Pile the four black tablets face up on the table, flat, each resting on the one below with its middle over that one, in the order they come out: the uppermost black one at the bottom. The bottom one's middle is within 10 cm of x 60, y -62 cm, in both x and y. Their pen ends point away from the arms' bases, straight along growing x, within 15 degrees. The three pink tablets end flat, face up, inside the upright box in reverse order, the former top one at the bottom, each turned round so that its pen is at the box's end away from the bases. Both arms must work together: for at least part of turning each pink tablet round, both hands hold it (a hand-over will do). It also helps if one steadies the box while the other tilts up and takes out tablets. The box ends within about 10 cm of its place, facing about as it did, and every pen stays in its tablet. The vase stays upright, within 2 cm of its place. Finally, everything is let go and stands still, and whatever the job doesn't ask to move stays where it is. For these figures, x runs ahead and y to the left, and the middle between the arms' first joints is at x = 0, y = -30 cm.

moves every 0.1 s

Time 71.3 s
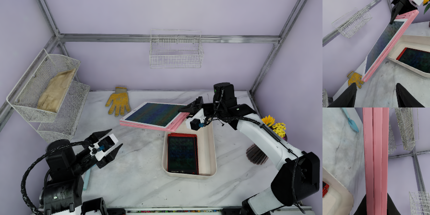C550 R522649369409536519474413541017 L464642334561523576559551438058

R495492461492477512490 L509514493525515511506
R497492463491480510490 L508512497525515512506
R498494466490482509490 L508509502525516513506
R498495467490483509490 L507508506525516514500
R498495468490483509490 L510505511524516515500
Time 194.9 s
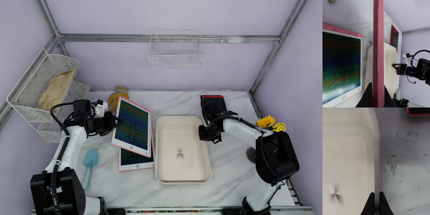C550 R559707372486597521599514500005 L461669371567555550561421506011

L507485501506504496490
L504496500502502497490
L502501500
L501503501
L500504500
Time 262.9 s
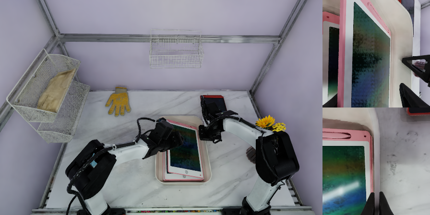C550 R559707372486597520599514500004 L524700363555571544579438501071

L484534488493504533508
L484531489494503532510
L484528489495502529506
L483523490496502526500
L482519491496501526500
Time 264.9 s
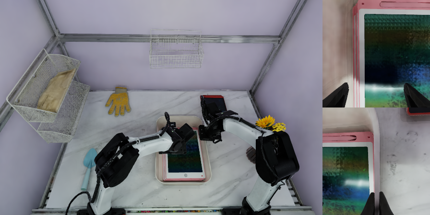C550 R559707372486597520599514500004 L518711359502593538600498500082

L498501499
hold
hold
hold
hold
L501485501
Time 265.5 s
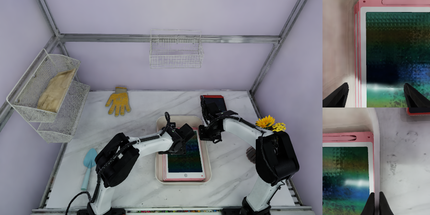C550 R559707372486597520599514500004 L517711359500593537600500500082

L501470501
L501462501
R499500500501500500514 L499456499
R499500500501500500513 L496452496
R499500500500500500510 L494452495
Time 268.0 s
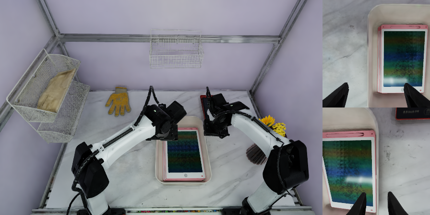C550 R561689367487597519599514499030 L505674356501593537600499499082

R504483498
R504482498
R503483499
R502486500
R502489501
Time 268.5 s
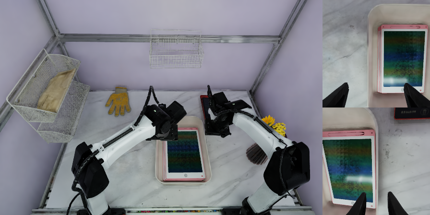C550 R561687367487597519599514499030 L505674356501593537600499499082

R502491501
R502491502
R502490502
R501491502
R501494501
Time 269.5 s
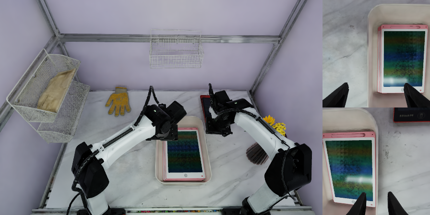C550 R562684367486597521599514500030 L505674356501593537600499499082

hold
hold
hold
hold
hold
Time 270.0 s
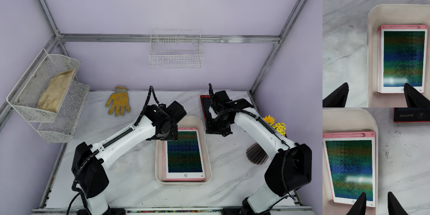C550 R562684367486597521599514500030 L505674356501593537600499499082

hold
hold
hold
hold
hold
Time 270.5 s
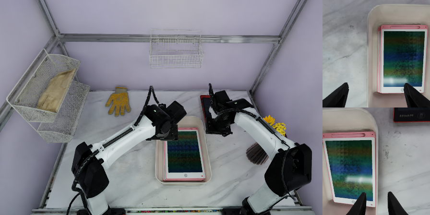C550 R562684367486597521599514500030 L505674356501593537600499499082

done
